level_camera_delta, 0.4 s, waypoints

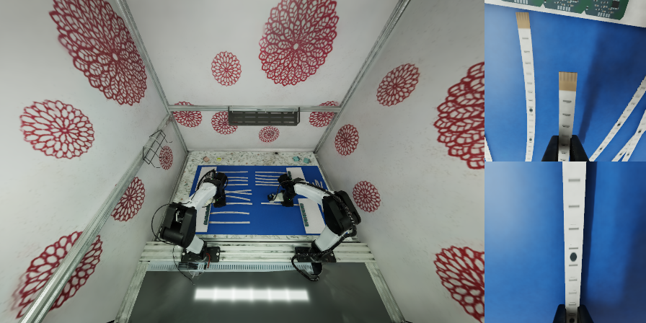R 270 857 371, -2 100 1, 5 -1 100, 8. L -126 816 355, 9 100 4, -13 -3 99, 9. Camera 881, 0 76 65, 100 0 0

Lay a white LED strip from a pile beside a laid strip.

R501500498500500500497 L491525435497510499495
